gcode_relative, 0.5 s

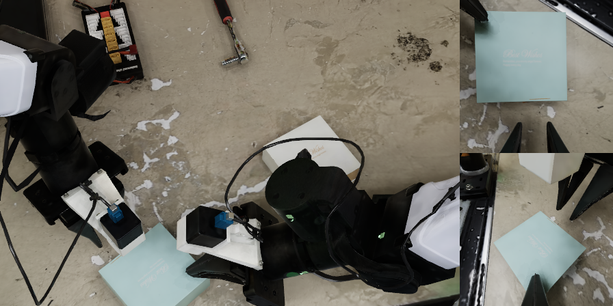R 114 -8 55, 14 83 -53, 98 -17 -1, 0. L 187 92 50, -37 -19 -91, -51 86 2, 28. Camera -120 4 725, 49 -10 -87, -20 -98 0

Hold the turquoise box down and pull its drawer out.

T1 G91 G1 X-0.1 Y-0.7 Z-11.6 A0.0 B0.0 C0.5 S0.0
T2 G91 G1 X-2.0 Y-4.1 Z-12.7 A0.1 B-0.1 C-0.4 S27.4
